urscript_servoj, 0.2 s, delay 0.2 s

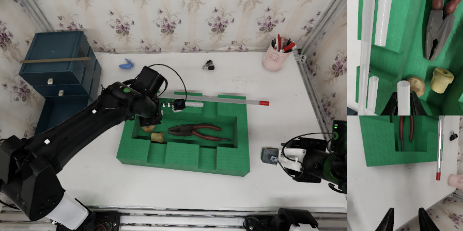R joints -4 46 57 -71 -12 -86, 183 -277 204, 51 20 -84, 86 -12 49, 32. L joints -33 100 80 -47 -2 52, 348 90 121, 34 -17 -92, -94 -14 -32, 15. Camera 5 -5 748, 47 5 -88, 2 -100 -4
servoj([-0.0764, 0.8091, 0.9994, -1.2453, -0.2170, -1.5055]) # right
rq_move(163) # right
servoj([-0.5724, 1.7503, 1.3943, -0.8237, -0.0326, 0.8991]) # left
rq_move(212) # left

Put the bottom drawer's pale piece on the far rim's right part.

rq_move(162) # right
servoj([-0.7206, 1.8914, 1.6032, -0.7637, -0.1112, 0.8226]) # left
rq_move(230) # left
